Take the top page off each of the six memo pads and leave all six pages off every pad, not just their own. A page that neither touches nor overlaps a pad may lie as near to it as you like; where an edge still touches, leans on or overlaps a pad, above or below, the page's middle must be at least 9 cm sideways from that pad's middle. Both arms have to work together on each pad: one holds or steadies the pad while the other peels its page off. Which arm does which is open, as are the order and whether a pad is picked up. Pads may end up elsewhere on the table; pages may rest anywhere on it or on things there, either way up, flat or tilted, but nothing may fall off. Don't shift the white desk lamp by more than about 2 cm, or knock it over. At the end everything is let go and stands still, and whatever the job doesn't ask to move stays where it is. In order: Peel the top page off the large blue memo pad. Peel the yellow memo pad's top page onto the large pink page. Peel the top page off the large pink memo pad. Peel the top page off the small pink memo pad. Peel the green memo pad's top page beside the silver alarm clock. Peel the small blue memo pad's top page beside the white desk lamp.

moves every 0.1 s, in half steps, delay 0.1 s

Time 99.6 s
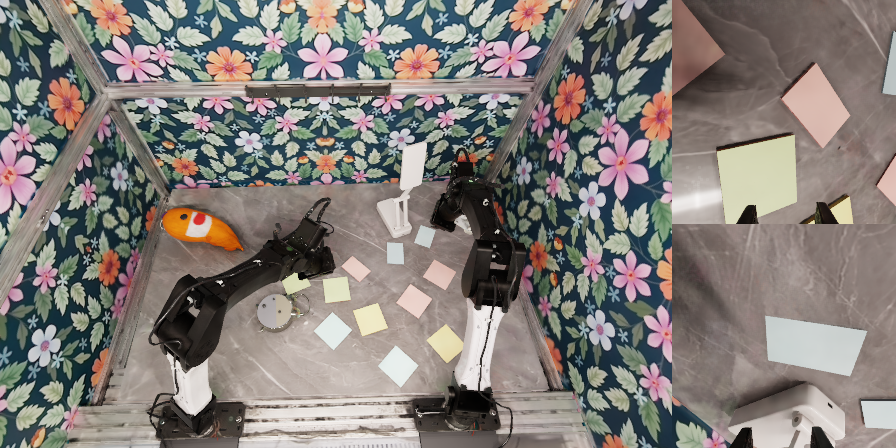C555 R576727409487595529463523410030 L496724371541586531588454511030

done
